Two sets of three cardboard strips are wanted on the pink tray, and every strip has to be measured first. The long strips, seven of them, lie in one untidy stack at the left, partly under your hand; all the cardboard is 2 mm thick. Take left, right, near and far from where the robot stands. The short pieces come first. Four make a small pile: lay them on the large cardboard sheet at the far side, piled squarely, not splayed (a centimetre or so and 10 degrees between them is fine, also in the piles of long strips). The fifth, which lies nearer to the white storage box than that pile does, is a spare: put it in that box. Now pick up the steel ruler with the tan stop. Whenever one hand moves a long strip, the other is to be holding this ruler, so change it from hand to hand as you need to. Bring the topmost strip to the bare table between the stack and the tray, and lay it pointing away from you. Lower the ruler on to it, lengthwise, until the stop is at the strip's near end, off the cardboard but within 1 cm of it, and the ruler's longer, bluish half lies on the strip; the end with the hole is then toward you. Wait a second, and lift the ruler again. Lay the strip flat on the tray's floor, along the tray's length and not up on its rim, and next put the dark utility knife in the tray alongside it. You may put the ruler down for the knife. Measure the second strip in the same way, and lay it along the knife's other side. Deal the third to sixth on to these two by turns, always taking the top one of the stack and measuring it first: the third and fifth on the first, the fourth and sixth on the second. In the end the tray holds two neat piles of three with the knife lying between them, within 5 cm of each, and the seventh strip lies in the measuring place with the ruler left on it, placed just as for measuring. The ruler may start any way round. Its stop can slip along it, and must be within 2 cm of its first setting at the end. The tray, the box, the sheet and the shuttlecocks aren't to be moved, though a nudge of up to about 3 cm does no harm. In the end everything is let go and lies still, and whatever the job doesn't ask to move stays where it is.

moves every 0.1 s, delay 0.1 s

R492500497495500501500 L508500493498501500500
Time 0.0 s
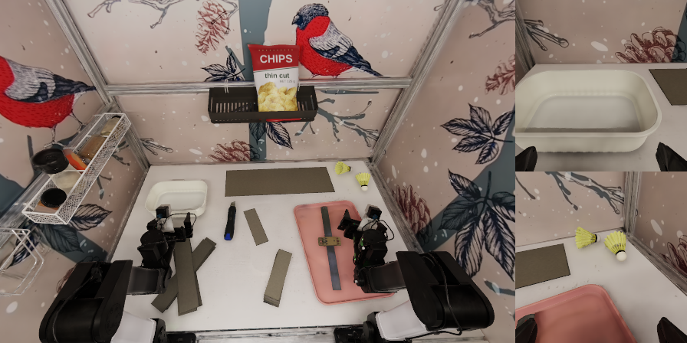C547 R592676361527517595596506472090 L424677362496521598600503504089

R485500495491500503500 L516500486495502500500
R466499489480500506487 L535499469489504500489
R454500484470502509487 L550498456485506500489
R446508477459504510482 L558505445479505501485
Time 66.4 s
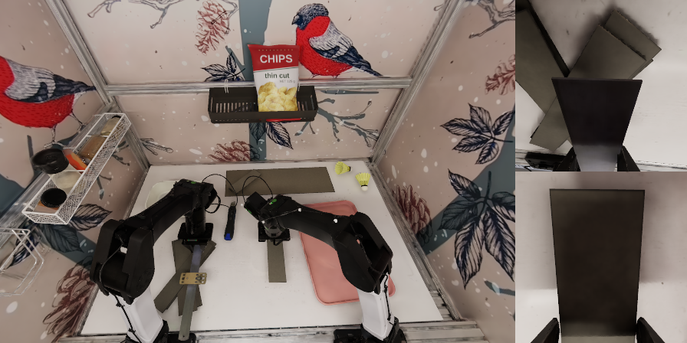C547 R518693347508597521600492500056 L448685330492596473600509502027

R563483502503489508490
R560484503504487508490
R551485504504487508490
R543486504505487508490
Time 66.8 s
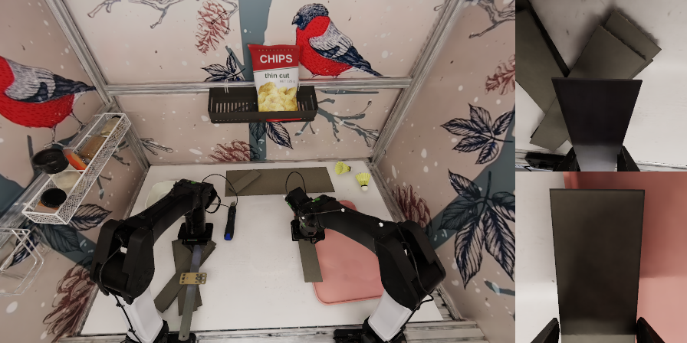C547 R546692346507598519600493501056 L448685330492596473600509502027

R526494504505487507490
R515502503505488507490
R501508504505489507490
R492509505505491507490
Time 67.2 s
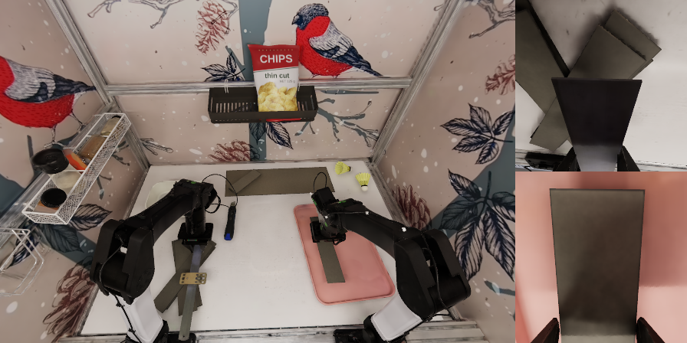C547 R560695346505598519600494505056 L448685330492596473600509502027

R487503508506493507490
R487501509506494507490
R488501507505495506490
R489503505503495506490
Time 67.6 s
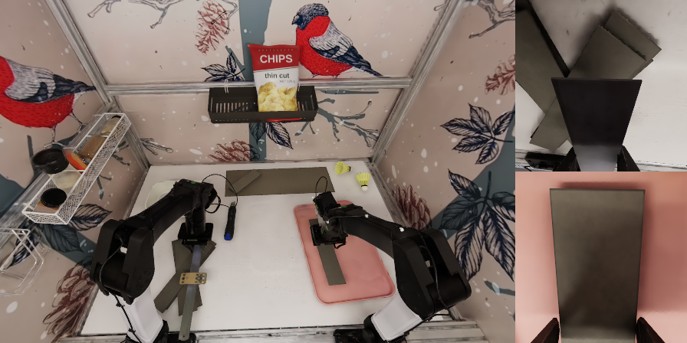C547 R560699346503598521600495509056 L448685330492596473600509502027

R489503504503496505490
R489502504503496505490
R490499504503496505490
R490498503502496505490
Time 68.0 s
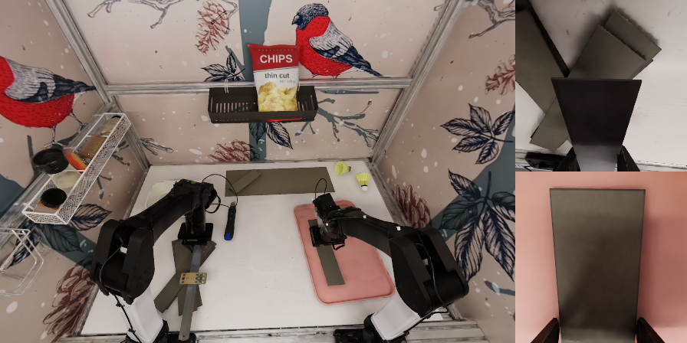C547 R560701347502597523599496509056 L448685330492596473600509502027

R490497502501496505490
R491497501501496505490
R491497500501496505490
R491497500501496505490
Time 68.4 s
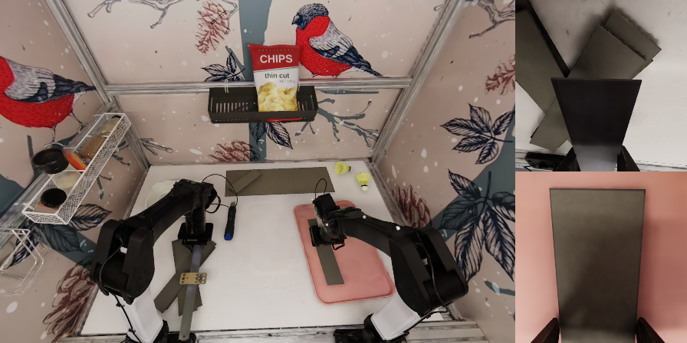C547 R559701347502597523599496510056 L448685330492596473600509502027

R492497500501497504490
R493497500500498504490
R495496500
R497496501
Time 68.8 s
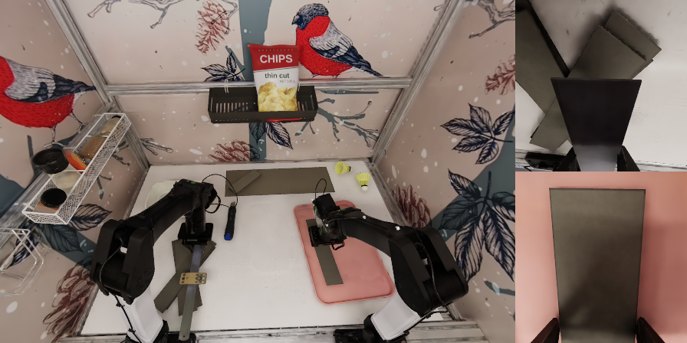C547 R558702347498597523599499512056 L448685330492596473600509502027

R500496501
R500496501
R500496501
R500497501
R500497501
R500497501
R501497501
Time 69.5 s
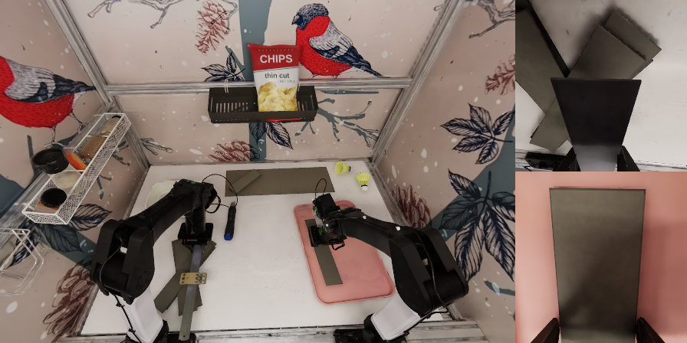C547 R557701347497597523599500512056 L448685330492596473600509502027

R501498501
hold
hold
hold
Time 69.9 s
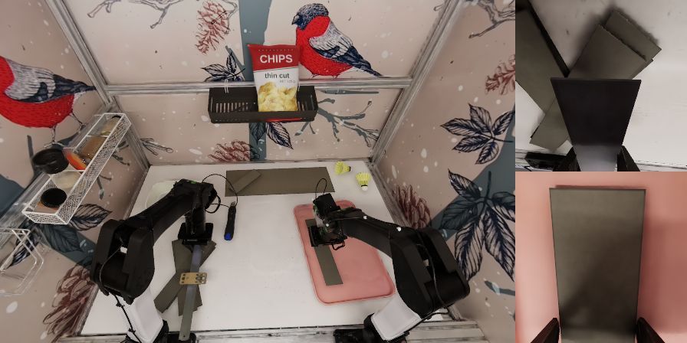C547 R557701347497597523599500512056 L448685330492596473600509502027

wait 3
R500499501501500500514
R500500501501500500514
R500500501501500500511
hold
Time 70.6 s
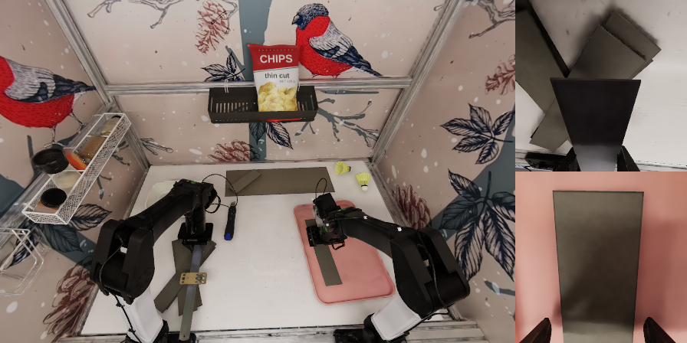C547 R557701347497597523599500512068 L448685331492596473600509502027

hold
hold
R500491500
R500482500
R492462501 L492500501500496500490
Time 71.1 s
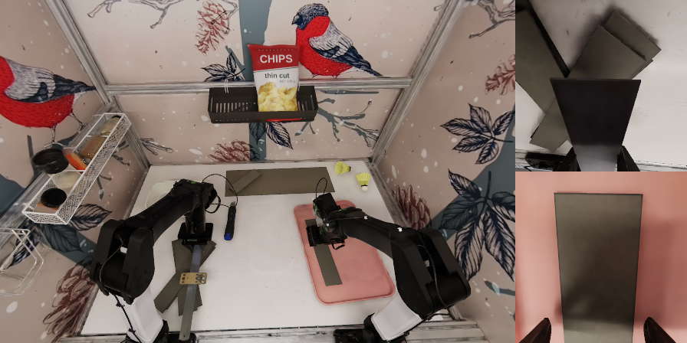C547 R557700347496597524599501512068 L448685331492596473600509502027

R484446502501501499500 L484500502500493500490
R461457503504502499500 L473500504500488500490
R442478500506503498500 L467500504500486500490
R432500498506505498500 L466500503500485500490
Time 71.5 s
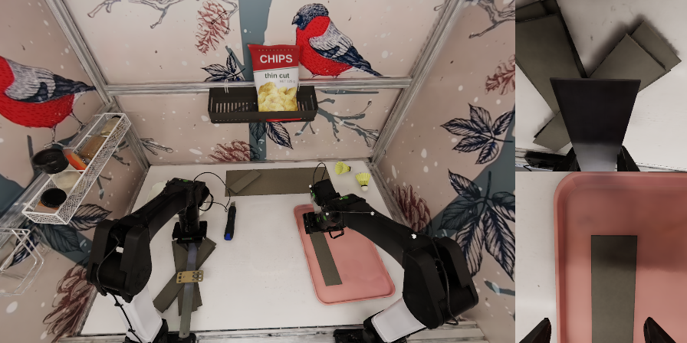C547 R549683352494594533599502513068 L442685332494596472599509511027

R431510504508509497500 L466500503500486500490
R432510513511511498500 L474500502500489500490
R430506519514512499500 L481500501500492500490
R428503522516512500500 L491500500500496500490
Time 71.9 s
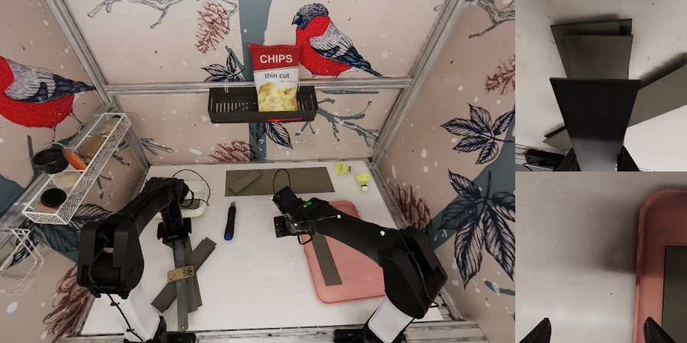C547 R524684351495592539599499513068 L431685333499596472596509527027

R428503523517512500500 L497500500
R429505521516511499500
R431506519516511499500
R439506516515510498500
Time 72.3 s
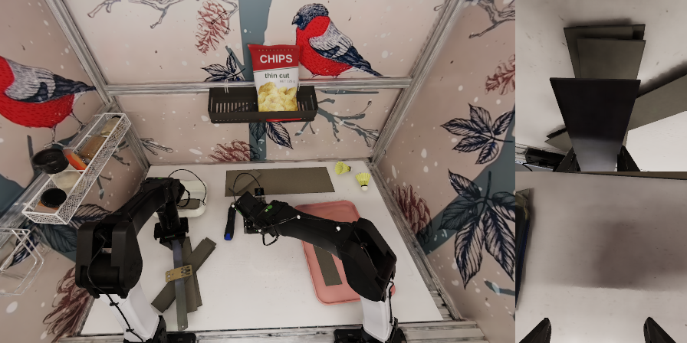C547 R498683358495585553600501507068 L430685334499596472595509529027

R449508512513510497500
R460511509511509495500
R467513507509508494500
R478517504507507493500
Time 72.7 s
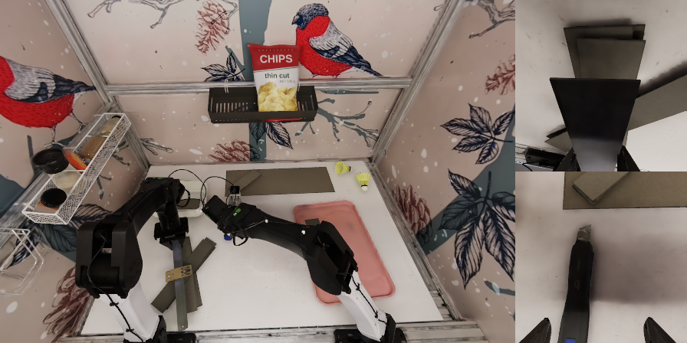C547 R475682363496575565600504501068 L430685334499596472595509529027

R485520501506506493500
R494523498502504493500
R497525497500503493500
R501532495496502494500
